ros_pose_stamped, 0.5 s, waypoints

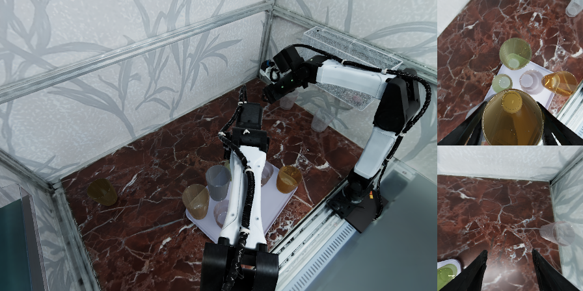R 464 -313 187, 57 -11 -82, -2 -99 12, 70. L 295 -15 210, 31 -38 -87, -78 -62 -1, 72. Camera 46 284 759, 47 -37 -80, -61 -79 0
right_pose: {position: {x: 0.4643, y: -0.3126, z: 0.1868}, orientation: {x: 0.953, y: 0.010, z: 0.297, w: 0.059}}
right_gripper: {position: 0.0702}
left_pose: {position: {x: 0.2945, y: -0.0151, z: 0.2098}, orientation: {x: 0.870, y: -0.422, z: 0.232, w: 0.107}}
left_gripper: {position: 0.0722}

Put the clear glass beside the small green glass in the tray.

right_pose: {position: {x: 0.4934, y: -0.4346, z: 0.1368}, orientation: {x: 0.961, y: -0.140, z: 0.197, w: 0.132}}
right_gripper: {position: 0.0554}
left_pose: {position: {x: 0.1791, y: -0.0324, z: 0.1780}, orientation: {x: 0.805, y: -0.513, z: 0.253, w: 0.158}}
left_gripper: {position: 0.0674}
